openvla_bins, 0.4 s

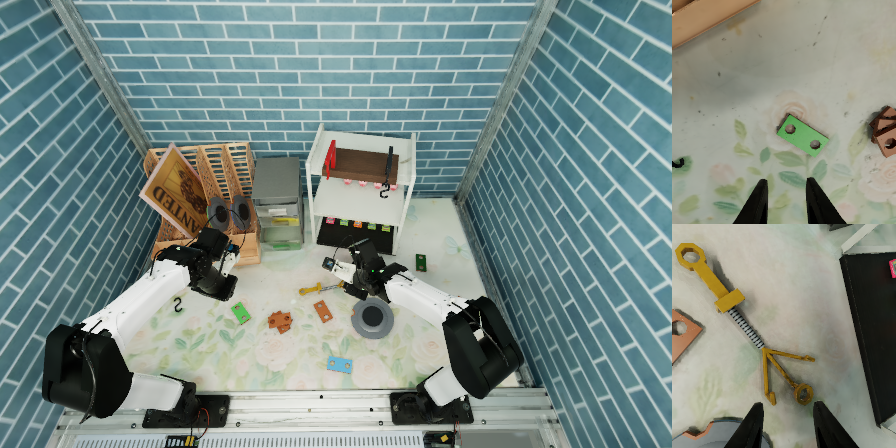R 43 163 909, -31 16 94, 38 -88 27, 37. L -308 191 850, 2 47 88, 96 23 -15, 28. Camera 894, 1 -64 -77

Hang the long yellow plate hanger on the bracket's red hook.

74 129 128 85 123 52 101 118 128 125 130 121 119 79
